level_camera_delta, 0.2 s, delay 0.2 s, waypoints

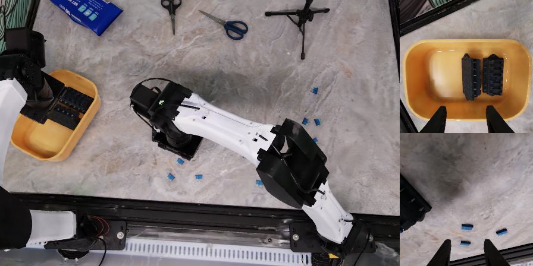R -69 794 211, -1 99 -11, 90 -4 -43, 37. L -389 705 301, -31 94 15, 44 0 90, 46. Camera 845, -3 95 31, 100 3 0

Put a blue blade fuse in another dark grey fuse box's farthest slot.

R500516492487515511499 L500500501500500500501
